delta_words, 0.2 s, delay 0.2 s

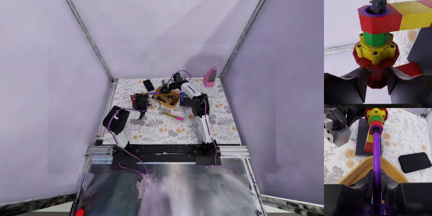R -30 828 651, -95 30 -10, -19 -27 95, 15. L -224 834 615, -17 27 95, 6 96 -27, 34. Camera 958, -2 86 51, 100 2 0

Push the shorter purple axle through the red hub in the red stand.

R left 17 up 3 near 2 tipaway 0 close 15 L tipaway 0 close 34
